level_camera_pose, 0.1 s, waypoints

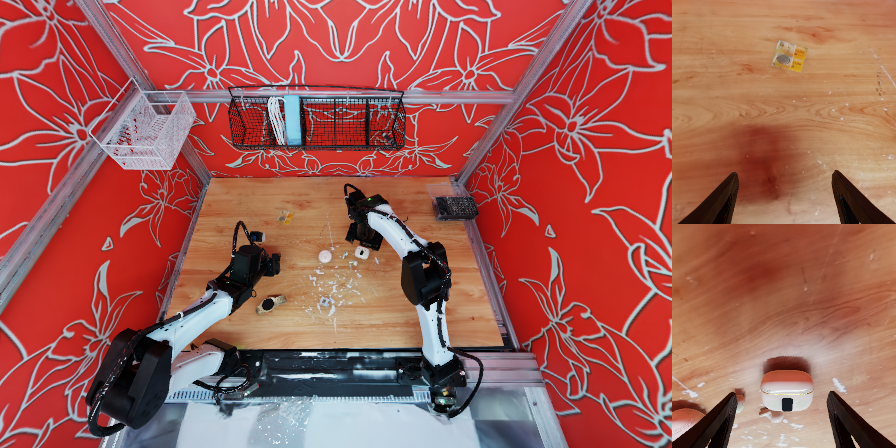R 105 804 394, 1 100 1, 94 -1 -35, 73. L -234 782 339, 9 66 74, 100 -7 -6, 77. Camera 850, 1 86 51, 100 -1 0
R526701348501600501594499465073 L442696335509566574600493494077

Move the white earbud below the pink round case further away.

R529689351502599514595502470067 L448696329502579561600496502067
